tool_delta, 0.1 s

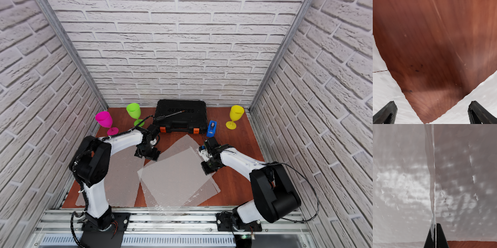R 125 776 291, -20 98 4, 89 16 44, 2. L -215 788 367, -5 100 -4, 97 4 -22, 89. Camera 805, 1 78 63, 100 -1 0

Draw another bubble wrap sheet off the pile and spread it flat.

R495503496498497500498 L500502509501499499501
